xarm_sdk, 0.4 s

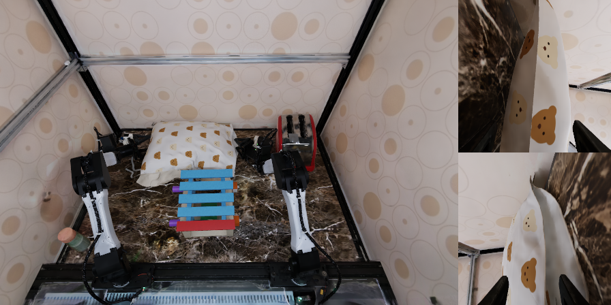R 595 -109 49, 72 66 -20, -15 -14 -98, 55. L 589 345 62, 59 -78 -19, 14 -14 98, 80. Camera -151 -56 866, 64 -1 -76, -1 -100 0
right.set_servo_cartesian([595.0, -109.5, 49.1, -101.8, -0.2, -47.4])
right.set_gripper_position(488)
left.set_servo_cartesian([588.7, 345.2, 62.0, 101.0, 1.5, 37.2])
left.set_gripper_position(712)

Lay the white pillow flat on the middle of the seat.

right.set_servo_cartesian([593.0, -80.7, 43.1, -102.9, 1.3, -39.9])
right.set_gripper_position(496)
left.set_servo_cartesian([594.2, 311.5, 63.4, 100.7, 1.7, 34.5])
left.set_gripper_position(714)
